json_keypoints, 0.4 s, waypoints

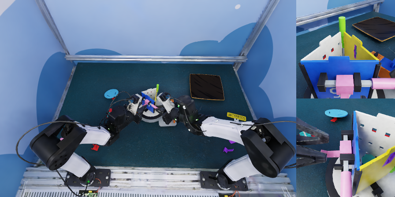R 306 -13 132, 52 71 -47, 79 -61 -4, 11. L 323 66 140, 77 -60 -22, -61 -79 -2, 25. Camera -123 27 847, 57 2 -82, 2 -100 0
{"right": {"points": [242.9, -98.5, 188.2, 293.4, -3.6, 132.6, 318.4, -22.7, 131.5]}, "left": {"points": [230.1, 137.8, 166.8, 308.9, 48.5, 139.8, 336.6, 84.2, 140.5]}}

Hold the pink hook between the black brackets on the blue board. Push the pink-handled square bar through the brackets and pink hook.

{"right": {"points": [238.6, -101.1, 189.5, 294.3, -11.4, 131.6, 309.9, -23.8, 130.8]}, "left": {"points": [216.2, 152.7, 162.3, 293.5, 64.0, 129.6, 321.9, 100.4, 130.3]}}
